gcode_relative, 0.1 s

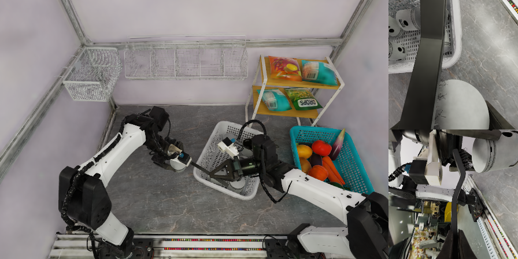R 189 -14 233, -17 98 -14, 24 -10 -97, 8. L 269 117 183, -4 -50 -87, -83 50 -24, 65. Camera -120 39 852, 63 2 -78, 1 -100 -2

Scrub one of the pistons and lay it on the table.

T1 G91 G1 X2.4 Y2.3 Z1.4 A-0.1 B0.2 C0.3 S0.0
T2 G91 G1 X-0.2 Y-0.8 Z0.1 A0.0 B0.0 C0.0 S51.8
